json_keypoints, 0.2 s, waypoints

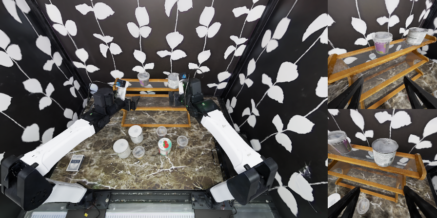R 437 -142 330, 85 21 -49, 24 -97 0, 92. L 440 111 311, 86 -41 -29, -43 -90 0, 85. Camera -54 -59 797, 64 -1 -77, 0 -100 1
{"right": {"points": [335.5, -167.2, 388.0, 423.6, -87.2, 329.8, 450.8, -195.9, 329.6]}, "left": {"points": [336.4, 160.3, 346.3, 417.1, 63.3, 311.1, 462.6, 158.0, 311.1]}}

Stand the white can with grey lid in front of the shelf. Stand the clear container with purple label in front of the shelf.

{"right": {"points": [364.0, -175.3, 414.3, 446.9, -92.2, 352.4, 478.5, -201.3, 352.3]}, "left": {"points": [369.9, 143.8, 374.5, 454.2, 49.2, 341.6, 496.5, 145.0, 341.3]}}
